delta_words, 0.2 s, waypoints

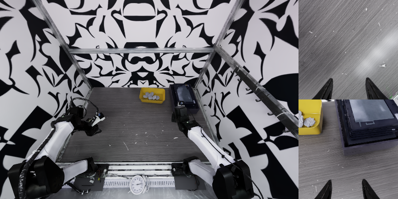R 216 662 379, 14 70 70, 99 -4 -16, 49. L -361 695 283, 27 93 23, 69 -2 -72, 54. Camera 801, 0 78 62, 100 -1 0

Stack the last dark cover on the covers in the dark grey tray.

R left 6 up 7 away 3 tipaway 4 cw 2 tipleft 1 open 1 L right 0 tipaway 0 open 1
